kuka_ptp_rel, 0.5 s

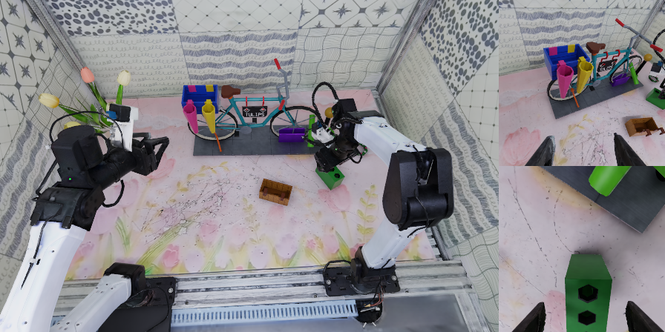R joints 2 99 71 -52 -4 -25, 345 -272 80, 13 8 -99, 48 -88 0, 66. L joints -10 48 55 -30 19 0, 288 206 319, 79 -47 -39, -45 -88 16, 49. Camera -117 2 858, 51 -2 -86, -5 -100 -1

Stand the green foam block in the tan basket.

R: PTP_REL {A1 0.22, A2 0.49, A3 0.73, A4 -0.36, A5 0.34, A6 0.02}
R: GRIP(65.8)
L: GRIP(49.6)
